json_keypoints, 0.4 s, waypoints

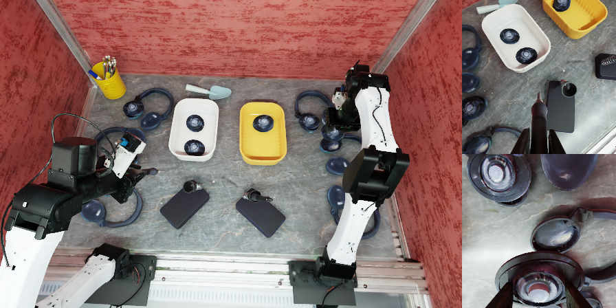R 441 -358 124, 3 0 -100, -1 -100 0, 43. L 210 212 276, 53 -39 -75, -58 -81 0, 16. Camera -26 -18 901, 43 0 -90, 3 -100 1
{"right": {"points": [436.7, -358.4, 243.5, 441.0, -326.4, 123.7, 440.7, -389.8, 123.5]}, "left": {"points": [146.7, 257.9, 366.6, 200.0, 197.1, 276.2, 220.8, 226.0, 276.0]}}

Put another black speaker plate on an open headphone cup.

{"right": {"points": [430.5, -385.4, 232.4, 430.9, -361.1, 112.7, 432.0, -406.6, 112.1]}, "left": {"points": [90.3, 228.6, 358.7, 152.4, 162.7, 279.3, 165.3, 178.0, 279.3]}}
